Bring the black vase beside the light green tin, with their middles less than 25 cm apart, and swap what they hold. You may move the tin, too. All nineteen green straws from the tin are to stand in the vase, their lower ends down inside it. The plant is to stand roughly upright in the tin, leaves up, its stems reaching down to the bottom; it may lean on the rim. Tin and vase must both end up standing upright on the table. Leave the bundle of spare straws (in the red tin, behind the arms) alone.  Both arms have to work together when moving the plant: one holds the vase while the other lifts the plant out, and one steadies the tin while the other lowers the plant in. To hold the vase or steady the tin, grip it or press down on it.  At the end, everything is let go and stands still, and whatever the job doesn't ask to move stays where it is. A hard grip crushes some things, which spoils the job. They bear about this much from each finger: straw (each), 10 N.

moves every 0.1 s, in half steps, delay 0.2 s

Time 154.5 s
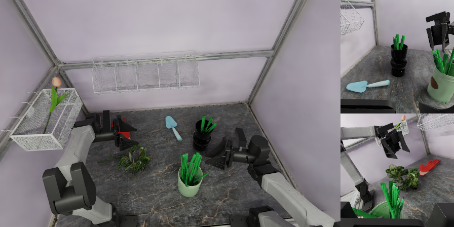C549 R532668327401506515516542589040 L458663351595513528528499404074

hold
hold
hold
R484506503
R468512506
R457512509
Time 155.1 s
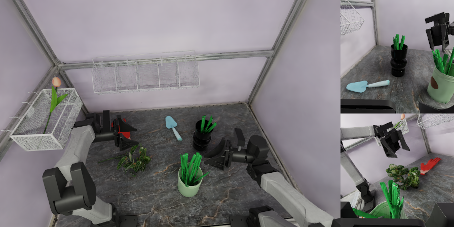C549 R531668327401507515516544588040 L458663351595513528528499404074

R459508515
R465502520506504502500
R471496520506504502500
R475494518506504502500
R483490515508504503500
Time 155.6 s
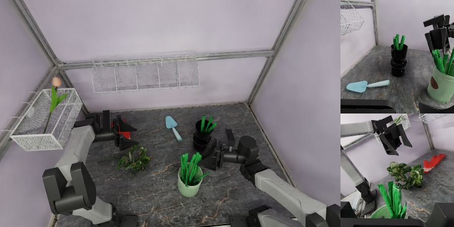C549 R524671326401508512515547587040 L458663351595513528528499404074

R485486515510504503500
R485484517508504503500
R481486515508502503500
R479486515508502503500
R481482517510502503500
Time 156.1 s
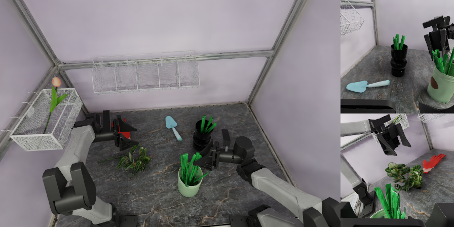C549 R520673327401509513516547587040 L458663351595513528528499404074

R487478517510502505500
R493476518510502505500
R495474516510502505500
R495474514510500505500
R495474514510500505500
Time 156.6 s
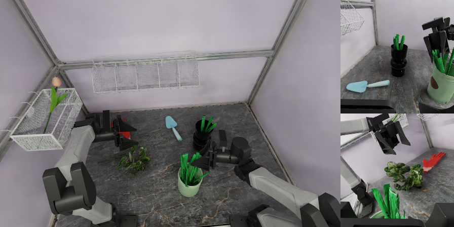C549 R518674327401509514517548586040 L458663351595513528528499404074

R495478512510500503500
R497486508506500502500
R500496504
hold
hold
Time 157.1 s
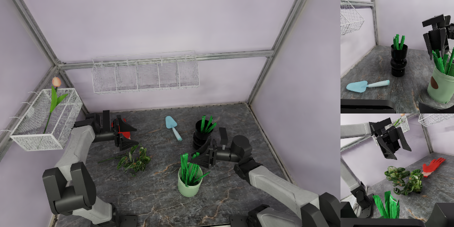C549 R518670329401507514516544588040 L458663351595513528528499404074

hold
R500502500500500500472
R500502500500500500472
R500502500500500500484
R500502498500500500505
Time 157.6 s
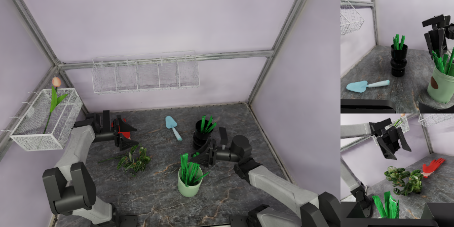C549 R518670329401507514516544588018 L458663351595513528528499404074

hold
hold
hold
hold
R500502500500500498508
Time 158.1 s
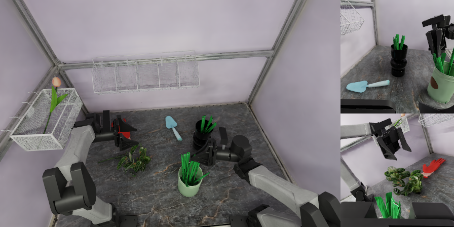C549 R517670329401507514516544588012 L458663351595513528528499404074

R500502500500500498508
R500502498500500498494
R500502498498500498488
hold
hold
hold
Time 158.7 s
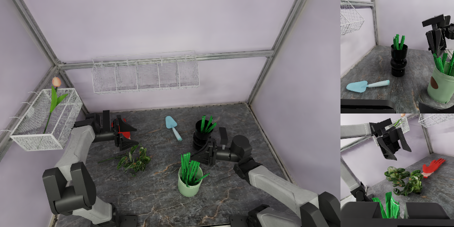C549 R517670329401507515516544588006 L458663351595513528528499404074

hold
hold
hold
R500496500
R500496502
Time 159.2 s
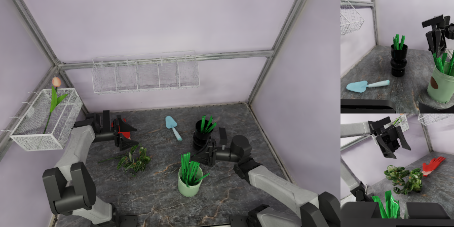C549 R518671329401508514516545588006 L458663351595513528528499404074

R500494502
R500494502
R500496502
R500496500
hold
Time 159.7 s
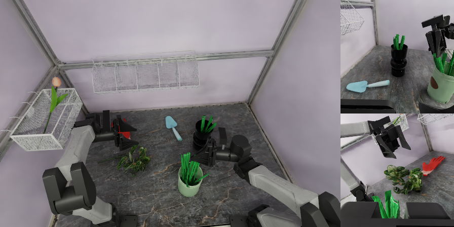C549 R518671329401508514516545588006 L458663351595513528528499404074

hold
R500498500502500502508
R500498500502500502508
R498498500502500502496
R498498500502500502492
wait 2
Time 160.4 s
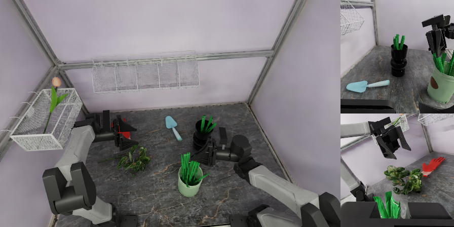C549 R517670329401508514516545588006 L458663351595513528528499404074

hold
R500506498
R500506498
R500508498
R500508498
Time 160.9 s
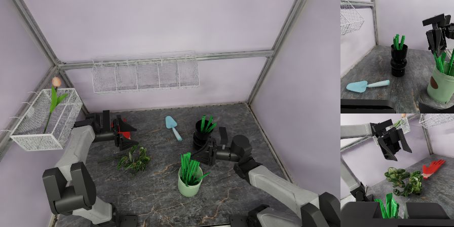C549 R517669329401506515516543589005 L458663351595513528528499404074

R500508498
R502508498
R500508498
R500508498
R500508498
R500508498
R500506498
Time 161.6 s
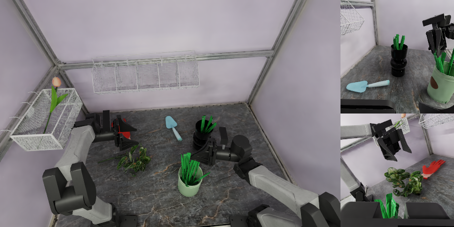C549 R517670329401506515516543589005 L458663351595513528528499404074

R500506498
R500506498
R500506498
R500506498
R500506498
R500506500
R500506500
R500504500
R502504500
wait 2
R506476506
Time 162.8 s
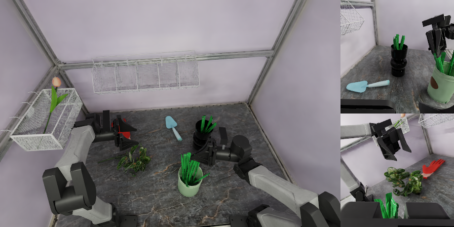C549 R517670329401506515516544588005 L458663351595513528528499404074

R509450515
R514418523500502498500
R518386529506500500500
R522358532512500501500
R524348528514500501500
R521348521516500499500
R519352517516502495500
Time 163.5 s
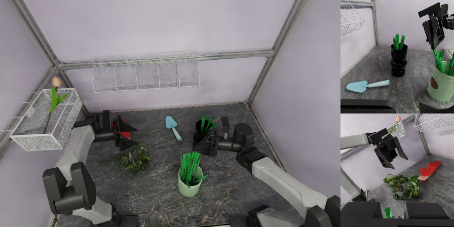C549 R519655336402509517519547586005 L458663351595513528528499404074

R511356517519506489500
R506360522521512485500
R500374532523518480500
R495386540526524476500
R488414553528528474500
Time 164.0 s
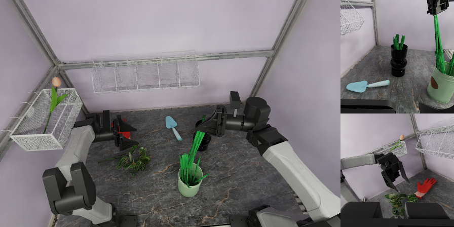C549 R520628341403510521523536590005 L458663351595513528528499404074

R486438565530530472500
R492468564526528474500
R498480556521524479500
R507482543519520483500
R508472531521516489500
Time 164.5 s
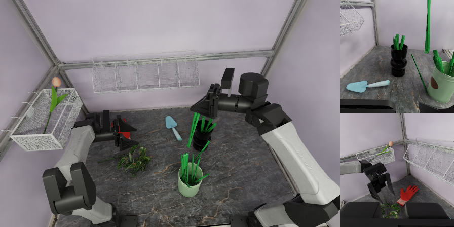C549 R515614351408520534537519591005 L458663351595513528528499404074

R505462522522512494500
R503458518522510495500
R501456520520508497500
R501458520520508497500
R503460518518508497500
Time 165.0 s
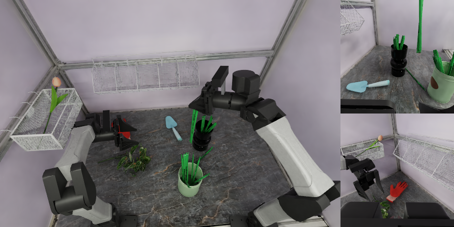C549 R514615357413526541546512588005 L458663351595513528528499404074

R503462510518506499500
R506460506516504501500
R506460502516502503500
R506460500516502503500
R506460500516502503500
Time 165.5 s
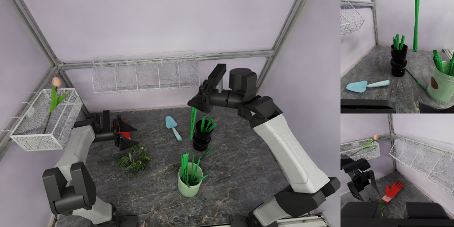C549 R514615359414527544548509587005 L458663351595513528528499404074

R506460500516502503500
R504462500514502503500
R502468498510500503500
R502480498506500502500
R500492498
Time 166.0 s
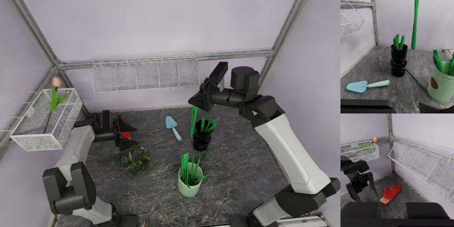C549 R514611360415524546549505587005 L458663351595513528528499404074

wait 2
R517516517
R534530532
R551532552
R564524560
R545506545504494504500
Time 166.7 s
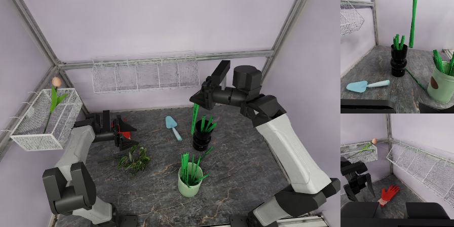C549 R517613363415525547550505587005 L458663351595513528528499404074

R537506545504490504500
R539502551504490504500
R535496544504490504500
R539514543506492504500
R532538530504490504500
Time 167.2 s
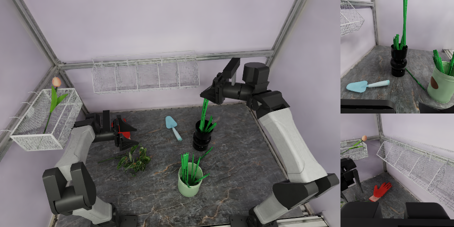C549 R528616373416524549552505585005 L458663351595513528528499404074

R519566517504490504500
R511584509502492504500
R504562496506492504500
R503538492516494505500
R505528492522496507500
